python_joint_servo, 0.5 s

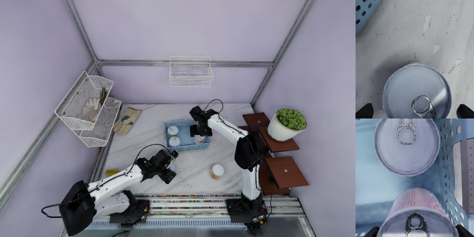R joints 32 119 104 -64 9 31, 388 -87 107, 23 -2 -97, 1 -100 3, 74. L joints -47 64 36 -35 0 0, 175 112 77, 30 -34 -89, -74 -67 1, 87. Camera -122 68 892, 63 -2 -77, -1 -100 1
right.servo_j([0.564, 2.072, 1.814, -1.115, 0.152, 0.540])
right.gripper.move(0.074)
left.servo_j([-0.812, 1.121, 0.632, -0.612, -0.002, 0.001])
left.gripper.move(0.087)

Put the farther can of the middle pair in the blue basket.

right.servo_j([0.565, 2.075, 1.648, -0.923, 0.157, 0.554])
right.gripper.move(0.060)
left.servo_j([-0.816, 1.182, 0.566, -0.437, -0.009, -0.009])
left.gripper.move(0.088)
